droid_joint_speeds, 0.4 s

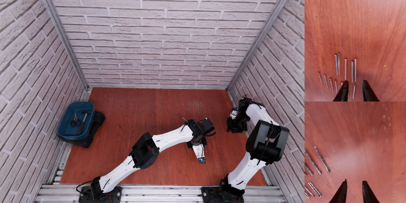R joints -21 108 83 -65 -1 -6, 327 -432 76, -1 1 -100, -27 -96 0, 22. L joints -64 144 134 -60 6 111, 236 -212 58, 4 -33 -94, -8 94 -34, 21. Camera -106 74 887, 63 -2 -78, 0 -100 3

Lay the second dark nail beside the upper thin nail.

[0.00, 0.00, 0.00, 0.00, 0.00, 0.00, 0.75, 0.00, 0.02, 0.02, -0.02, -0.01, -0.01, 0.75]
